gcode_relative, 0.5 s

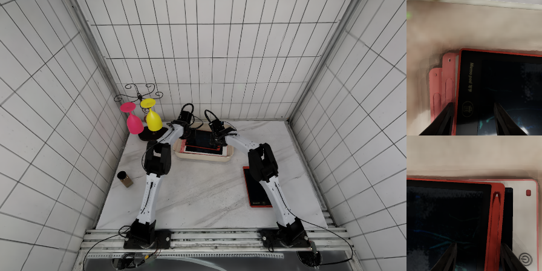R 534 -35 32, 51 5 -86, -10 -99 -11, 50. L 579 140 32, 44 -15 -89, -12 -99 11, 46. Camera -119 51 892, 63 0 -77, -1 -100 -1

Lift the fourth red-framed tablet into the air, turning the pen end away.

T1 G91 G1 X4.9 Y1.3 Z55.5 A3.3 B-1.7 C-1.7 S49.8
T2 G91 G1 X-0.1 Y-14.7 Z63.4 A-5.4 B-0.5 C-2.1 S45.2
